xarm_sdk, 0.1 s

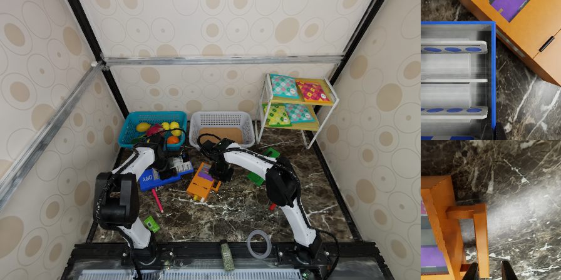R 296 10 63, -4 -2 -100, -41 -91 4, 22. L 318 228 89, 11 -36 -93, -95 -32 1, 3. Camera -122 65 875, 64 0 -77, 0 -100 0
right.set_servo_cartesian([296.1, 10.0, 62.8, 178.0, 1.4, -24.3])
right.set_gripper_position(203)
left.set_servo_cartesian([318.1, 228.4, 89.1, 179.2, -22.0, -71.1])
left.set_gripper_position(27)

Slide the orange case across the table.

right.set_servo_cartesian([299.2, 10.2, 41.6, 178.3, 0.5, -23.8])
right.set_gripper_position(194)
left.set_servo_cartesian([318.2, 228.3, 89.3, 179.2, -21.9, -71.0])
left.set_gripper_position(0)
